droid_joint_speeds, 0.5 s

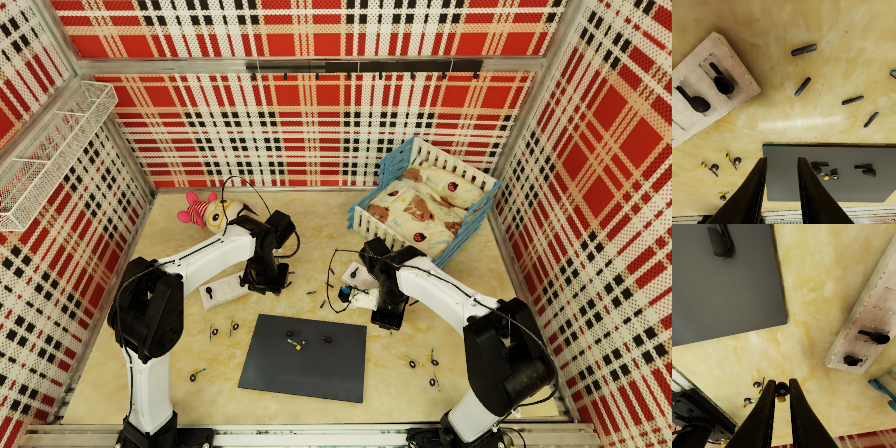R joints 28 93 65 -61 0 -45, 248 -173 81, 1 1 -100, 95 -30 1, 13. L joints -31 115 91 -65 0 -23, 333 112 74, 1 0 -100, -11 -99 0, 29. Camera -118 -56 885, 64 0 -77, 0 -100 0

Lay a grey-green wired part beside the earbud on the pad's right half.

[0.72, 0.54, 0.55, -0.03, 0.00, -1.14, 0.91, 0.25, 0.29, 0.33, -0.04, 0.00, -0.41, 0.66]
